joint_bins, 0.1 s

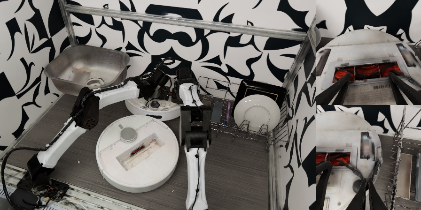R joints 20 134 120 -41 3 7, 566 -114 104, 55 13 -82, 20 -98 -2, 5. L joints -33 147 136 -36 -30 -29, 576 14 111, 75 10 -65, 12 -99 0, 82. Camera -285 -271 892, 68 23 -69, 31 -95 0

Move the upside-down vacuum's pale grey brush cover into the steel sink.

128 129 128 129 128 128 12 128 128 128 128 128 128 234
